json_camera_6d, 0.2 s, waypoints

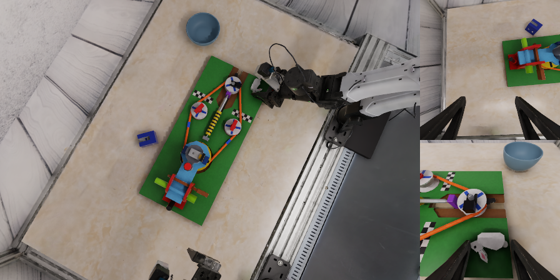R 165 -179 841, -69 -24 69, 44 -89 13, 66. L -65 304 597, -49 -14 86, 53 -83 16, 80. Camera 845, 0 -13 -99
{"right": {"position": [0.165, -0.179, 0.841], "rotation": [-0.578, -0.394, -0.714, 0.442, -0.887, 0.132], "gripper": 0.066}, "left": {"position": [-0.065, 0.304, 0.597], "rotation": [-0.696, -0.534, -0.481, 0.529, -0.833, 0.160], "gripper": 0.080}}

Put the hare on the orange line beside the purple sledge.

{"right": {"position": [0.162, -0.180, 0.835], "rotation": [-0.544, -0.385, -0.746, 0.440, -0.888, 0.136], "gripper": 0.066}, "left": {"position": [-0.065, 0.304, 0.597], "rotation": [-0.696, -0.533, -0.482, 0.528, -0.834, 0.159], "gripper": 0.080}}
